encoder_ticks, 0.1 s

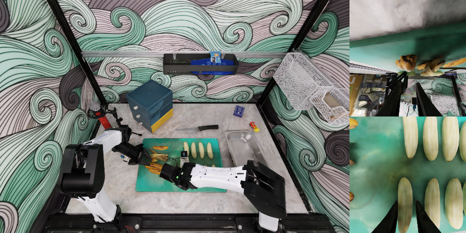R joints 67 112 72 -45 27 65, 213 1 31, 46 -11 -88, -1 -99 12, 35. L joints 0 102 61 -59 42 -76, 264 191 68, -12 -67 -73, 98 -18 0, 28. Camera -58 58 799, 65 0 -76, 0 -100 0
2806,3326,2864,1536,2360,2785,35,2050,3207,2739,1381,2528,1181,28

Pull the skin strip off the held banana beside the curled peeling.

2805,3324,2870,1527,2359,2783,34,2051,3205,2744,1373,2529,1183,29
